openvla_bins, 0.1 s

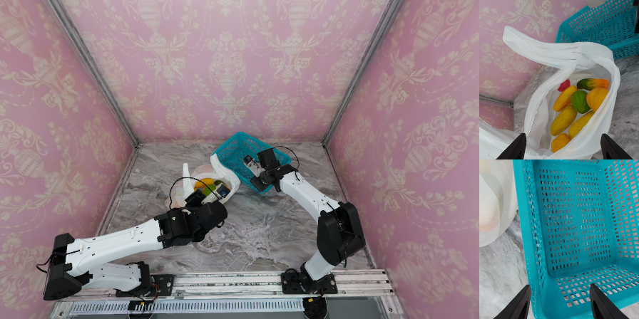R 87 84 883, -20 13 97, 70 -68 23, 59. L -117 132 718, 3 -39 92, 70 67 26, 69. Camera 880, 0 -63 -77

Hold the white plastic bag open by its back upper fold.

123 130 130 124 127 123 152 128 124 135 126 126 134 187
